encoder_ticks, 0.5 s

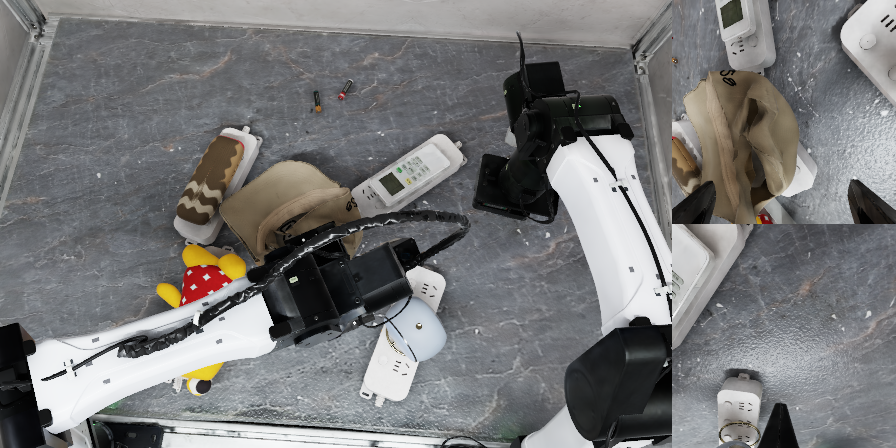R joints 8 106 95 -76 0 18, 356 -257 142, 5 1 -100, -17 -99 -2, 0. L joints -63 107 90 -57 -25 5, 250 -29 141, 48 -3 -88, -79 -44 -42, 90. Camera 60 -44 841, 34 2 -94, 6 -100 0
2137,3259,3131,1184,2052,2250,0,1336,3262,3073,1394,1768,2104,90

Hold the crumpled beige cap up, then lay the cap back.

2137,3259,3131,1184,2052,2250,0,1325,3243,3006,1371,1680,2076,90
